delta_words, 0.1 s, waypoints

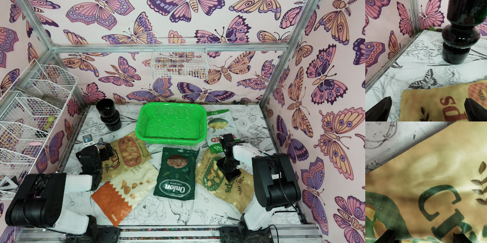R 207 875 370, 0 100 -2, 46 -1 -89, 54. L -426 792 477, -37 38 85, 92 4 38, 94. Camera 895, 0 78 63, 100 0 0

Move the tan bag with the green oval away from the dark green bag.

R down 1 away 1 tipaway 0 open 1
